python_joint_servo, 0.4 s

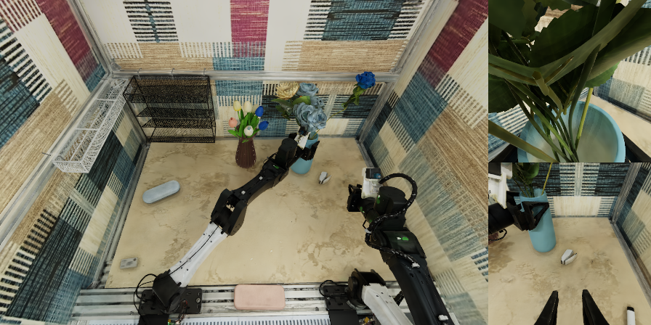R joints -2 39 36 -20 -1 0, 288 -313 234, 91 -3 -41, -4 -100 0, 24. L joints -43 165 153 12 0 0, 564 -223 189, 73 -69 -1, -69 -73 1, 77. Camera -115 65 884, 62 -1 -78, -2 -100 0
right.servo_j([-0.030, 0.676, 0.624, -0.349, -0.010, 0.007])
right.gripper.move(0.024)
left.servo_j([-0.755, 2.880, 2.670, 0.213, 0.005, 0.005])
left.gripper.move(0.077)

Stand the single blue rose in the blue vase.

left.servo_j([-0.755, 2.890, 2.690, 0.190, 0.004, 0.006])
left.gripper.move(0.092)
